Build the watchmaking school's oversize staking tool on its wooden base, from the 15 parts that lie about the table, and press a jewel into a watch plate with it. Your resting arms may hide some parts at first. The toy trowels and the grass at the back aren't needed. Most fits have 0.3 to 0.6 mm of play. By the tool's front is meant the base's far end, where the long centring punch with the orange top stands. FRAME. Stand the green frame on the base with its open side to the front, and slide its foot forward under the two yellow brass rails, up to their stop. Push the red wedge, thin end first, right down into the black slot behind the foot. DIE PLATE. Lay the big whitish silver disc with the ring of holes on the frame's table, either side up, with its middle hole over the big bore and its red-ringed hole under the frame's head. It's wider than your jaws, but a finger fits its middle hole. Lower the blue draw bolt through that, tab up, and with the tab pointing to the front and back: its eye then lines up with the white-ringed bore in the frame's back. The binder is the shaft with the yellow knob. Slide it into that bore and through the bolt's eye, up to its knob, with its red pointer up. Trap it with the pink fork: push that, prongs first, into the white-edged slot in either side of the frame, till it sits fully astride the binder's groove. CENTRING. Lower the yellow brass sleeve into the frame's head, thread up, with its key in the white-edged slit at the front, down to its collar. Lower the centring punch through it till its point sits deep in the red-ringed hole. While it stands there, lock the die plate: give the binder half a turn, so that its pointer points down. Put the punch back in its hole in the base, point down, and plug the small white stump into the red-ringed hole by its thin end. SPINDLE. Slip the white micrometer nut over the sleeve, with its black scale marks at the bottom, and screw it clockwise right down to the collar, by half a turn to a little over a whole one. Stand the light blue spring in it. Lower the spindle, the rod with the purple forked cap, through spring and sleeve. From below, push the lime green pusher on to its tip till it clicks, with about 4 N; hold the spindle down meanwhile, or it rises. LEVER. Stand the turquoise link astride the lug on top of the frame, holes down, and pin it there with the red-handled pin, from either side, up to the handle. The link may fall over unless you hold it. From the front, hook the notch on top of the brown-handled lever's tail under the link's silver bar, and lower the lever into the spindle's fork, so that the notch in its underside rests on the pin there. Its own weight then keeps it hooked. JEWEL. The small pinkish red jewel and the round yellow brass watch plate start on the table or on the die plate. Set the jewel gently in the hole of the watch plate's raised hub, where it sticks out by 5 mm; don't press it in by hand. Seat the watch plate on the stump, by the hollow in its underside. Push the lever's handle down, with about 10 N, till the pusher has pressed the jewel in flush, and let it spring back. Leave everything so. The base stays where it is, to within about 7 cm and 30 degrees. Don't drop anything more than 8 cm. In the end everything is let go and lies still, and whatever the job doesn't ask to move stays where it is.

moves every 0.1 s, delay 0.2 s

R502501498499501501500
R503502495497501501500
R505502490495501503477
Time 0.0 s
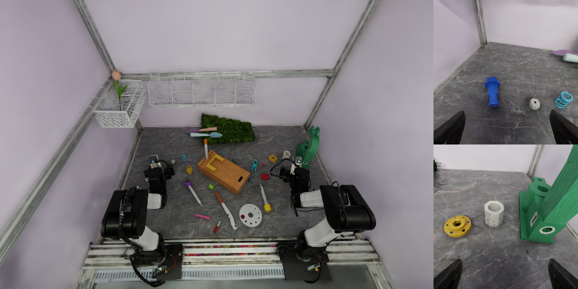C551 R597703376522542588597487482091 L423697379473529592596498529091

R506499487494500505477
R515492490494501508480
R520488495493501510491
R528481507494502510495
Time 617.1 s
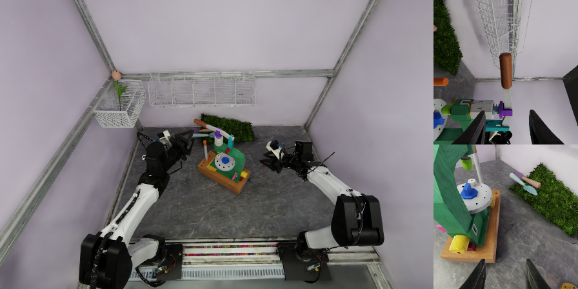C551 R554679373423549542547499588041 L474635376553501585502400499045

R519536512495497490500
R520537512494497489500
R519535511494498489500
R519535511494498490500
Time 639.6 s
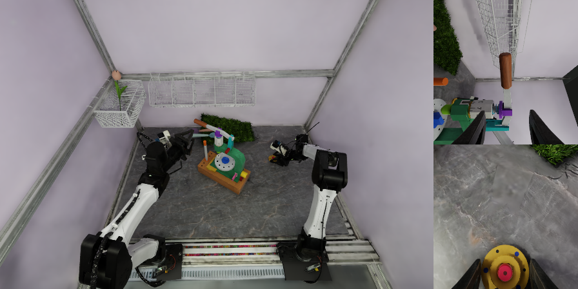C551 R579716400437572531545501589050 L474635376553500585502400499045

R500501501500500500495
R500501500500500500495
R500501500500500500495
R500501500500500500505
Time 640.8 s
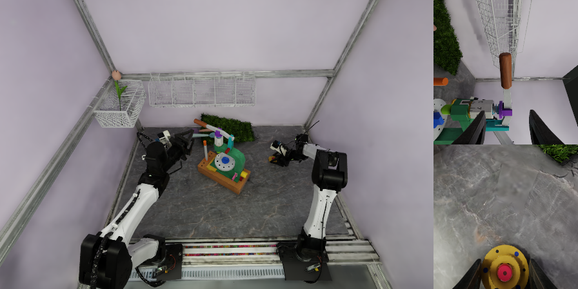C551 R579715397437573526542504591049 L474635376553500585502400499045

R474465462505487501500
R474474462505487502500
R474481458504487502500
R474483459504487502500
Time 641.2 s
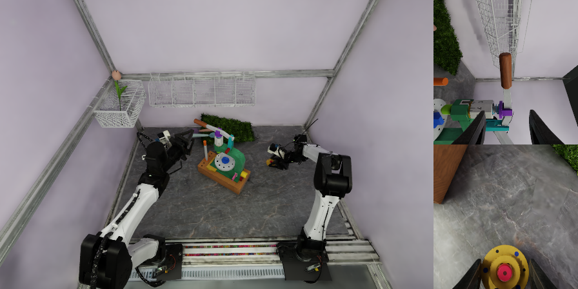C551 R572708386435573519530501595049 L474635376553500585502400499045

R473483460504487502500
R473484461504487503500
R474486459503488503500
R474488458503488503500
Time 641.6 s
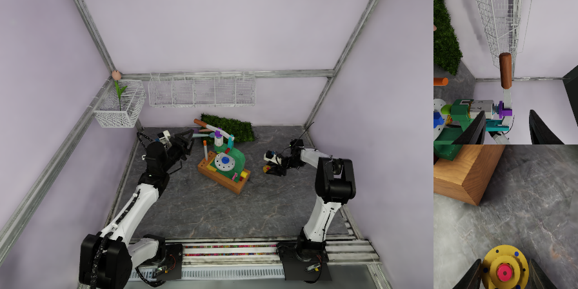C551 R564708372433574510516501599049 L474635376553500585502400499045

R474489457503488503500
R475488458503489503500
R475489459503489503500
R475489459503489503500
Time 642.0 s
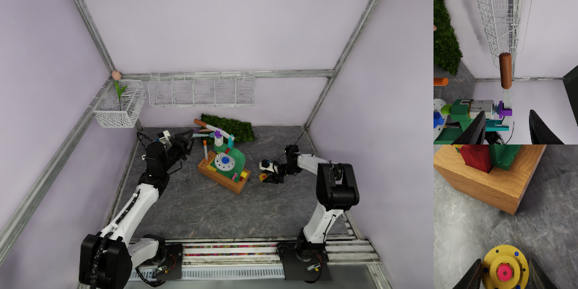C551 R557708359432574501504502600049 L474635376553500585502400499045

R475490461503489503500
R475491461503489504500
R475492462503489504500
R476492463503490504500
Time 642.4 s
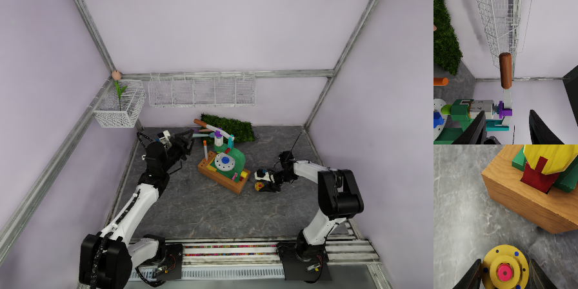C551 R549708346433574492492503600049 L474635376553500585502400499045

R475492462503490504500
R476491463502491504500
R478492466502492504500
R484492476501495503500
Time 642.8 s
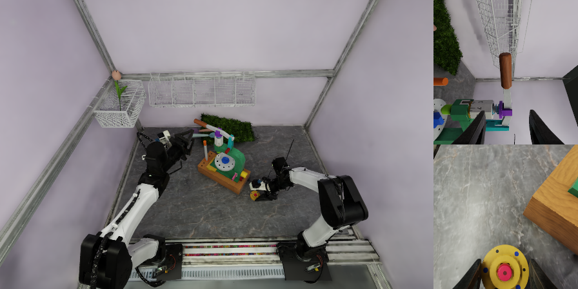C551 R543709335434573485480502598049 L474635376553500585502400499045

R488493480501497503500
R490493482500498503500
R490494481500497503500
R491494484500498503500
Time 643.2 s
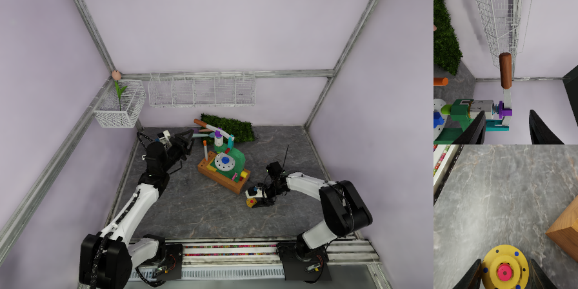C551 R539708328435573481473501596049 L474635376553500585502400499045

R493494486500498503500
R494494487
R495493490
R496493490501499503500
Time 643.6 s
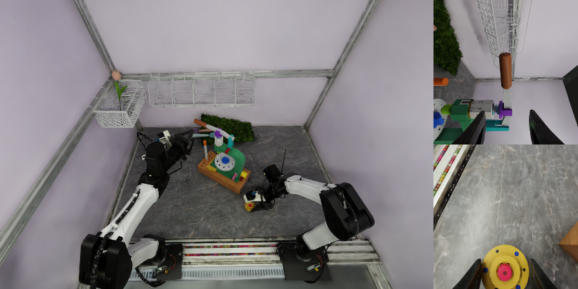C551 R537709324435573478470502595049 L474635376553500585502400499045

R496493490
R496494488500498502500
R497494490
R498494493
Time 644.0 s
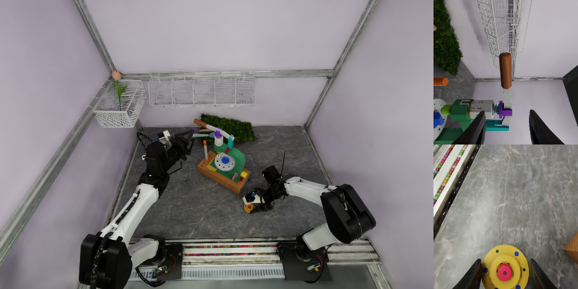C551 R536708322436573477468501595049 L474635376553500585502400499045

R499494494
R499494495
R499494495
R500494495
R500495495
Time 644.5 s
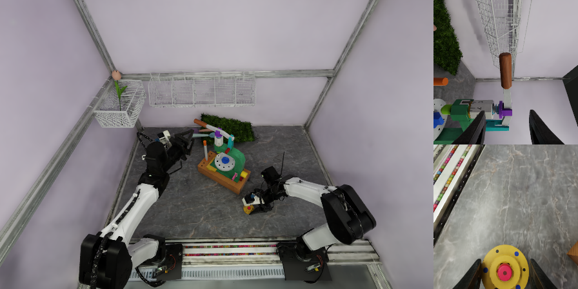C551 R535708322435573477467501595049 L474635376553500585502400499045

R500497495
R500499496
R500500497
hold
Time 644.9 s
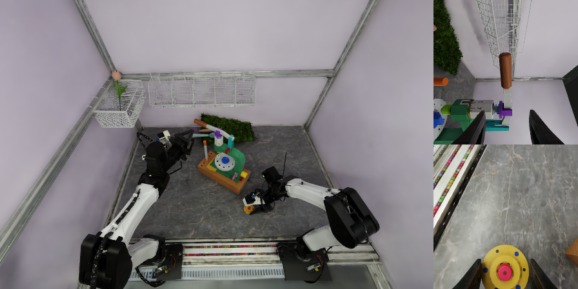C551 R536707321435572477468500595049 L474635376553500585502400499045

hold
hold
hold
R499501502501500501500
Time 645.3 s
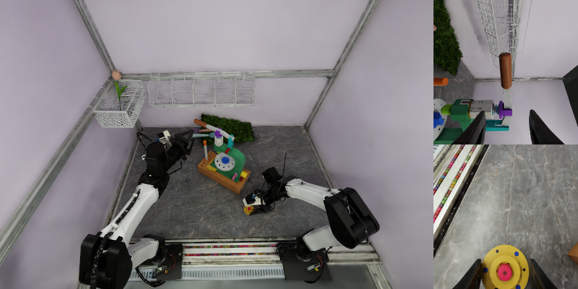C551 R535707321434572477468501595049 L474635376553500585502400499045

R499503503502500501500
R498507505503500501500
R497511507504501501500
R497515507503501501500
R498517506
R498514506
